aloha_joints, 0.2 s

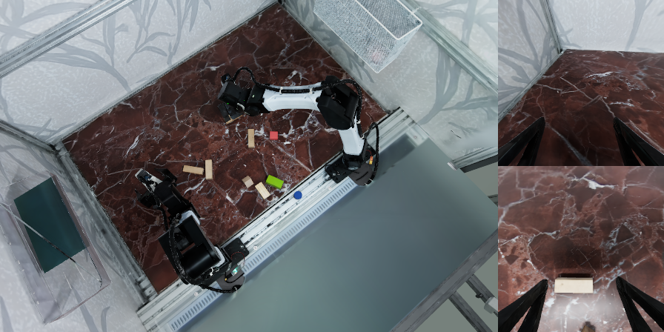R joints 34 117 85 -30 18 34, 436 -75 66, 55 -1 -84, -7 -100 -4, 92. L joints -1 93 20 48 -18 -3, 380 345 69, 87 28 -40, 28 -96 -7, 92. Camera -10 188 1064, 21 -16 -96, -60 -80 0
[-0.015, 1.617, 0.357, 0.846, -0.310, -0.059, 1.00, 0.595, 2.041, 1.482, -0.517, 0.315, 0.597, 1.00]

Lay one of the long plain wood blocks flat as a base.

[-0.015, 1.617, 0.357, 0.846, -0.310, -0.059, 1.00, 0.599, 2.091, 1.560, -0.623, 0.277, 0.644, 1.00]
